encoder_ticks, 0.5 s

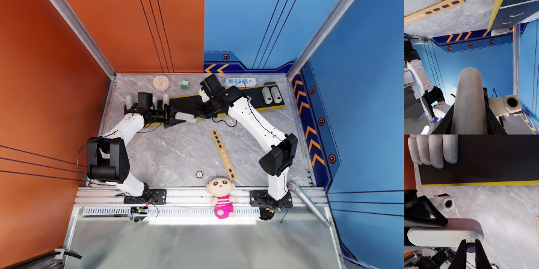R joints 39 122 119 -61 -21 39, 361 62 190, 12 55 -83, 12 -84 -53, 11. L joints -2 102 64 -22 78 -112, 351 125 180, 6 -98 -18, 99 4 15, 34. Camera 5 33 853, 36 0 -93, 2 -100 0
2491,3436,3405,1360,1808,2493,11,2025,3214,2778,1792,2940,779,34

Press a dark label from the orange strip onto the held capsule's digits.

2498,3438,3424,1344,1816,2493,0,2025,3214,2778,1792,2940,779,15
